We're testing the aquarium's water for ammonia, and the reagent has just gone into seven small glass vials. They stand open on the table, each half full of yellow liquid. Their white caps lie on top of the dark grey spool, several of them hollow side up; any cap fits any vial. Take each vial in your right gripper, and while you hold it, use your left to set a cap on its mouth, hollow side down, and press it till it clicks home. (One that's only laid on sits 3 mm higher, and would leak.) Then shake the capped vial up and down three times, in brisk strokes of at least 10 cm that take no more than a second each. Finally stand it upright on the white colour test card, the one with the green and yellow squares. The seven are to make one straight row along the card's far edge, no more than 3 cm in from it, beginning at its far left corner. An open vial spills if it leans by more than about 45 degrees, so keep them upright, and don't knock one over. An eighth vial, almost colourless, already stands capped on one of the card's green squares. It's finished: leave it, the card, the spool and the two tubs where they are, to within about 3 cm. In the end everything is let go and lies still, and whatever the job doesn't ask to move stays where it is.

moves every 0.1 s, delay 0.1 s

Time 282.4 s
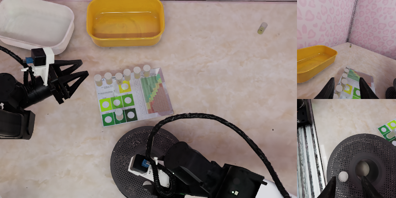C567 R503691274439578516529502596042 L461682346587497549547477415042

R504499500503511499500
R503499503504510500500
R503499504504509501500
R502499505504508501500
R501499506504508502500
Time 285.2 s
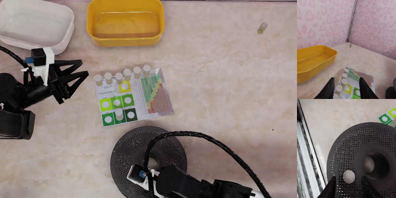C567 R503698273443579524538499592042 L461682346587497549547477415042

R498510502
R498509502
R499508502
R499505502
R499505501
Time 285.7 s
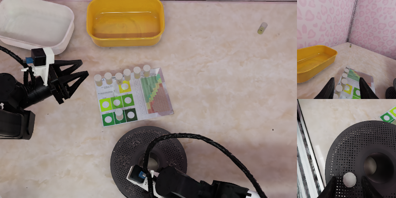C567 R502700273442578524538499592042 L461682346587497549547477415042

R500505501499500499494
R500505501499500499494
R501505501499500499493
R501506501
R501505501499500499495
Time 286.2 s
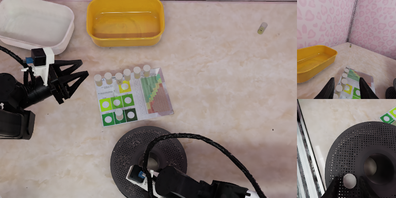C567 R502701273442578524538499592033 L461682346587497549547477415042

R501503501
R500501501499499500468
R500501500500499500469
R500501499500499500479
R500501499500499500479
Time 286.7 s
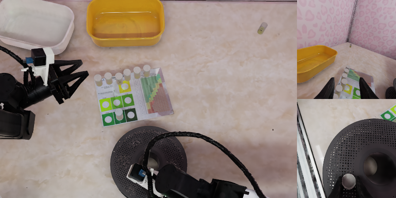C567 R502702274442578524539500592022 L461682346587497549547477415042

R500492499500499500479
R500484499
R497476509497503501490
R492468519493507504490
R487467530491510506490
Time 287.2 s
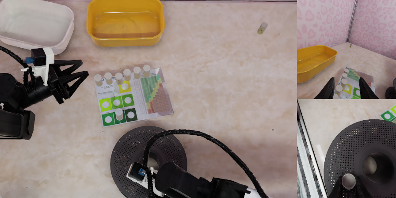C567 R501696278442578524542504591022 L461682346587497549547477415042

R486475532488510506490
R486483532486510505490
R485484532486510506490
R483482532486510507490
R481481532486510508490
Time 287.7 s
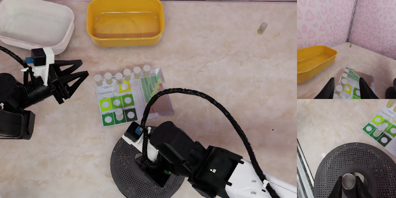C567 R496691294440577522555519581022 L461682346587497549547477415042

R481482533486510508490
R482483533486510508490
R482483534486510508490
R482483534485510508490
R482484534485511508490
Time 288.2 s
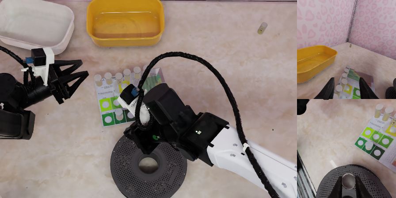C567 R489686310436574519563536569022 L461682346587497549547477415042

R483484533485511508490
R483485532485511508490
R483484533485511508490
R483484534485511508490
R484485534485511507490
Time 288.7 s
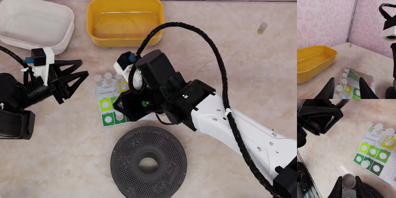C567 R482682326432571518568551553022 L461682346587497549547477415042

R484485533484511507490
R484486533484511507490
R485486531484511507490
R487488528485511506490
R491490519487508505490
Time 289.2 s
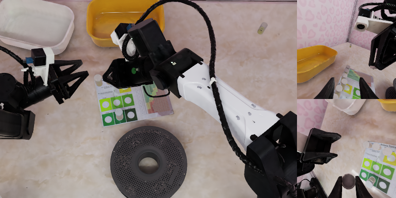C567 R477679340429568518569563536022 L461682346587497549547477415042

R493491515488507504490
R494492512489506504490
R494492511491505503490
R495493509492504503490 L503500499
R496493507493503502490 L506500498500501500500
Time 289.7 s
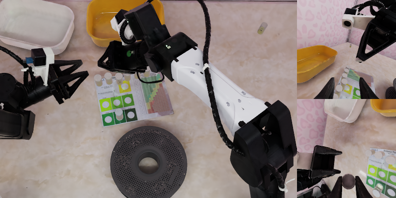C567 R474677347427566518568569524022 L461682346587497549547477415042

R496493506494503502490 L507500497
R497493506495503502490 L508499497500502499500
R497494505495503502490 L509499497
R497494506495502502490 L509499497500502499500
R497494507495502502490 L509500497
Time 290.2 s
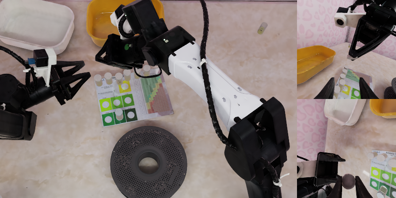C567 R473676349426565517568571519022 L463682344588497547545478414042

R498495504496502501490 L507501498
R499496501497501501490 L504501500
R500496498 L502501501
R500496499 L501501502
R500496499 L501501501
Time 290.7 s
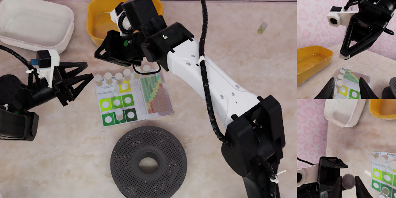C567 R472676351426565517567572516022 L465682344589496546544477413042

R499496499 L501501501
R500496499
R500496500
hold
hold
hold
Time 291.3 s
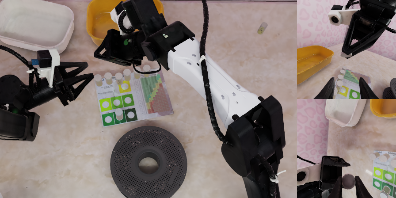C567 R472675350426565516567573516022 L465682344588496546544477413042

hold
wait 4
L505496504500501500493
L509493508500501500493
L512489511
L512487515
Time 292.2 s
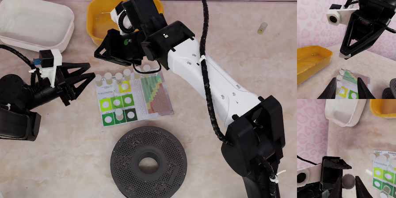C567 R472675350426565516567573516022 L468681345589496545543477413035

L509487514
L507486513
L505486510
L505484509
L504482508
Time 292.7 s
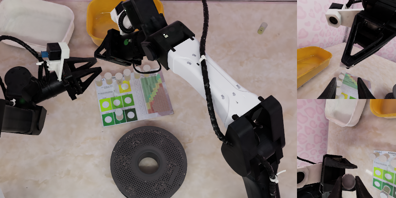C567 R472675350426565516567573516022 L471681348589498545543474414035

L504480508504500500500
L503479507504500500500
L502480505505500500500
L501482504504500500500
L500482503505500500500
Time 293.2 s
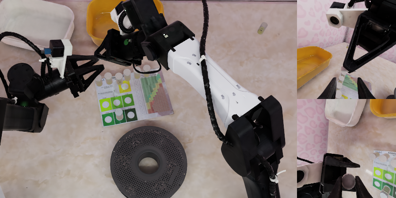C567 R472675350426565516567573516022 L472680349589498545543473414035

L500482504505500500500
L500481504505500500500
L500483503504500500500
L500489501503500500500
L500497500
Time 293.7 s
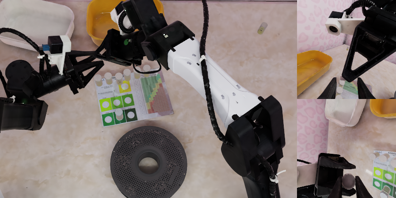C567 R472675350426565516567573516022 L472675350589496545543477413035

L500502500
L500503500
L500502500
L500502500
L500502500
L500502500
L500502500
L500502500
L499502500
L500502500
L500502500
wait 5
L500502500500500500465
L500502500500500500465
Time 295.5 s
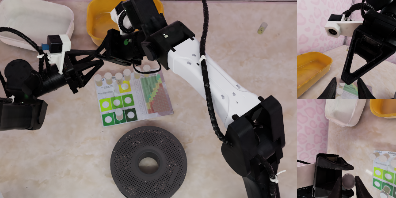C567 R472675350426565516567573516022 L472675350589496545543477413022

L500501500500500500479
L500501500500500500479
L500501500500500500479
hold
R500500501500500500517
R500499501500500500517
R500499501500500500515
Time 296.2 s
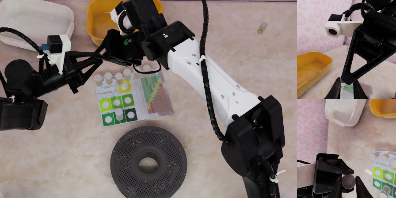C567 R472674351426565516567573516037 L472676350589496545543477413022

R501500501
R507496502
R513491504
R523484508500500498500 L496503498499499500490
R530481508500500498500 L491507495
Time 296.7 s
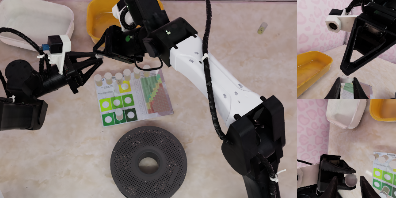C567 R476670354426564519567573516037 L472676350589496545543477413022

R536489508502500496500 L492508494492497500490
R540499506504501494500 L494508494485495499490
R542504504506501493500 L495504495479492498490
R544501503508501493500 L495498496476490497490
R544493506512501494500 L495497496474489497490
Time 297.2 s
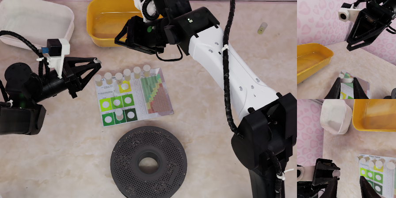C567 R492674359431569522573567515037 L470678348585504552549462421022

R543488510515501495500 L497502496472489496490
R543489511516502494500 L497508495469489496490
R542492512515502494500 L496510494468489496490
R542494512515502494500 L496509493468489496490
R542495512515502494500 L497507492468489496490
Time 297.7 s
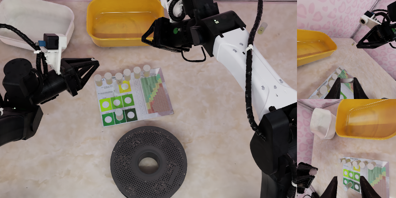C567 R507676364437570532577560520037 L469678347579517558556441442022

R542495512515502493500 L498506492469489496490
R541494512515502493500 L498504493469489496490
R541493512515501493500 L498500494470488496490
R542494512515502493500 L498498494471488496490
R542495512515502493500 L498497493471488496490
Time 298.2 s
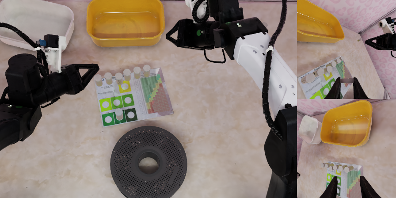C567 R524681369444571543583551523037 L469681345573535559559424473022

R542495512515502493500 L498498492471488496490
R541495512515502493500 L498498491471488497490
R541495512515502493500 L498498490471488497490
R540495512515502493500 L499497489471489496490
R540494513516502492500 L498497488471488496490
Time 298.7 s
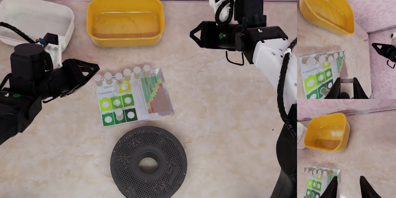C567 R542686375452569554587541525037 L469681344566553553558419510022

R540494513516502492500 L499497487470488496490
R540494513516502492500 L499499486470488496490
R541495514515502492500 L499501486469488497490
R540496514515502492500 L499505485468488497490
R540500514514502492500 L499509484466489497490
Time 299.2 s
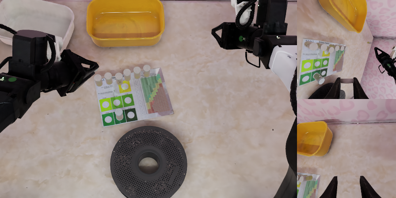C567 R558688380459564565591531527037 L469678343563564545552423537022

R539506513513502492500 L499509482466489497490
R538511513511502492500 L499508482466488497490
R538516513510502493500 L499506481467488497490
R538519513510502493500 L499505480466488496490
R538518512510502493500 L499505479466488496490
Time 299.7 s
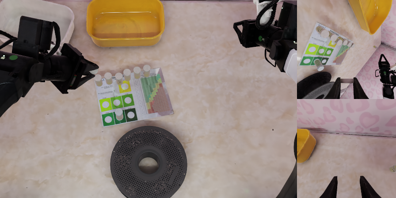C567 R576691387469557576595518526037 L469679342559575529542441569022

R536517513510501493500 L500504478465489495490
R535515513511501493500 L500503477465489495490
R533514513511500494500 L501503476465489495490
R530512513511500494500 L499502476467489495490
R521507510509500495500 L499501477472490496490
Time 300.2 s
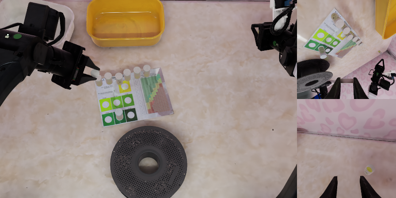C567 R590699391475552582597509524037 L470680340559579513533461586022

R516503510509500496500 L499500478472490496490
R513499510508499496500 L499499479472490496490
R512499509508499497500 L499499481474491496490
R510500509507499497500 L499500480473491496490
R510500508506500498500 L499499479474492496490
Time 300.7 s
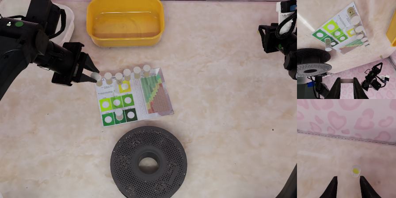C567 R597703394478548585597503523037 L469681338561579501523481595022

R508498507505500498500 L500498480476492496490
R505497507505500498500 L500497481480494497490
R504498506505500498500 L500497482484495497490
R502500506504500499500 L500496484487496498490
R501503506503500499500 L499497485488497498490
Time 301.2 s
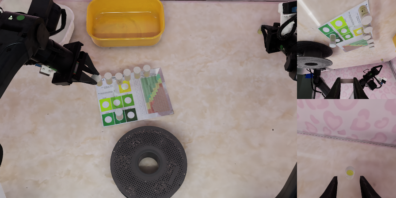C567 R598704395479546586597501523037 L469681337562579496520490598022

R500501505503500500500 L499497485489497498490
R500498504503500500500 L500497486489497498490
R500495503 L500498488491497498490
R500495503 L500498490493498499490
R500496503 L499499494495499499490
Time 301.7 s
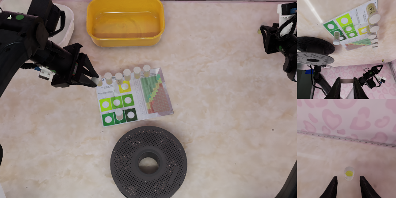C567 R599705396479545587597500523037 L469680334563577491517497598022

R500496502 L499500496
R500498501
hold
hold
hold
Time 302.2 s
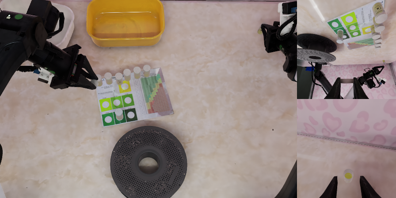C567 R599704397480543588597499523037 L469680333564576490517500599022

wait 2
R499508502
R498514505
R498520508
R498522509
R499517508
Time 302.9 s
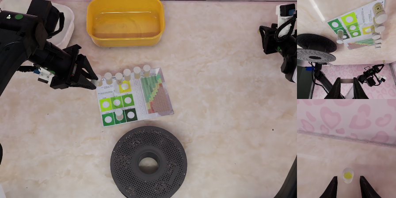C567 R599711398479544587597500523037 L469680333564576489517500599022

R498511508
R497506507
R497504508
R496504506
R495505505
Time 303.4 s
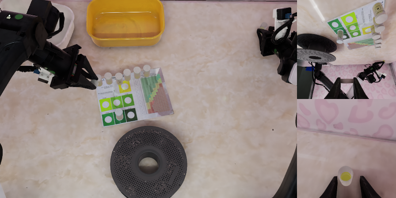C567 R600715400479544587597500523037 L469680333564576489517500599022

R495503504
R495501504
R496499503
R497499503
R496499502500500499495
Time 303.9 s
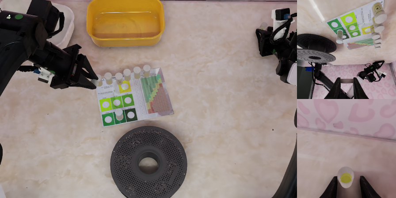C567 R599716400479544588597500523037 L469680333564576490517499599022

R496500502500500499495
R497501502500500499494
R498501501
R500501501500501499468
R501501500500501500470
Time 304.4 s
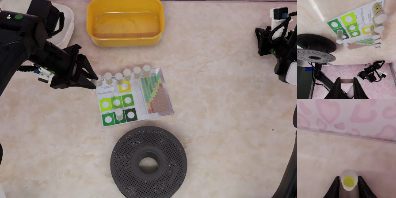C567 R598716401479544588597500523019 L469680333564576490517499599022

R501501500500500500481
R500501500500500500481
R500493500500500500481
R500485500
R493476495500497500490
R485468490499494500490
R474465483500490500490
R464463477501486500490
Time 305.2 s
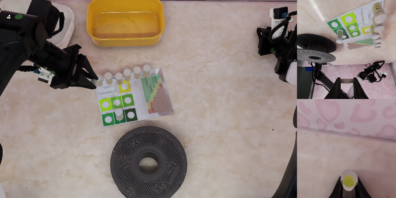C567 R596714400478545587597501525019 L469680333564576490517499599022

R458468474501484500490
R456474473501483500490
R456478472501483500490
R457480470501484499490
R457479470501484499490
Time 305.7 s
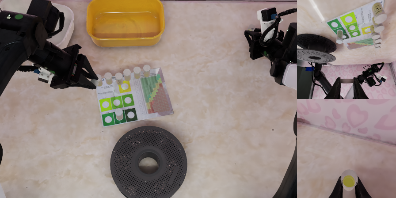C567 R580709391462545581591501542019 L469680333564576490517499599022

R457477471502483500490
R458477471502483500490
R458479470502483500490
R458482468501484500490
R457483468501484500490
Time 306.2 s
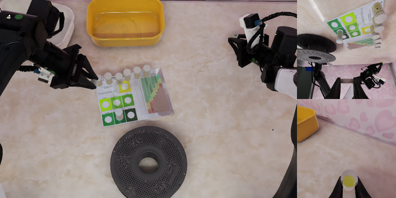C567 R564705382449545574582500557019 L469680333564576490517499599022

R458483467501483500490
R458483467501483500490
R459483467501484501490
R459484466500484501490
R459486465500484501490
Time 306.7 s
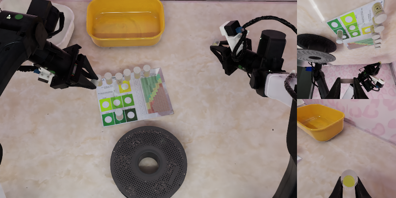C567 R549702374437544564571499570019 L469680333564576490517499599022

R460486465500484501490
R460487465500484501490
R461487465500483501490
R461487464500483501490
R462487463499484501490
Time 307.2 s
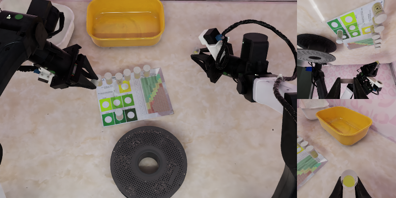C567 R535700366428544554559499580019 L469680333564576490517499599022

R462487462499484501490
R462487462499484501490
R463488463499484501490 L508500502
R463489462499484501490 L516501503
R464489462498484501490 L526501507
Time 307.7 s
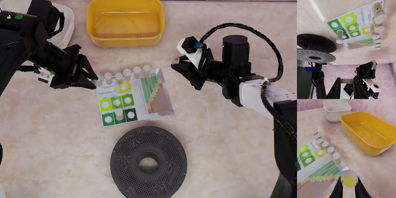C567 R518698355419544539543498590019 L471681333563577489517500598022

R464488462498484501490 L535499511
R466487463498485501490 L537496515
R470486467499486501490 L533494516503498499490
R478485473500488501490 L523494514502497500490
R482484478500490501490 L519494512502497500490
